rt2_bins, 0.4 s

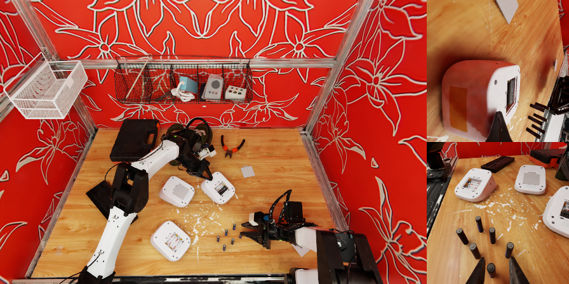R 190 -160 65, 19 92 -35, 98 -21 0, 25. L 407 -34 66, -21 -67 -71, -50 -55 67, 0. Camera -110 -45 873, 67 0 -75, 0 -100 0

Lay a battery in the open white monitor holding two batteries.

0 129 128 127 128 127 128 186 128 128 128 128 128 128 255
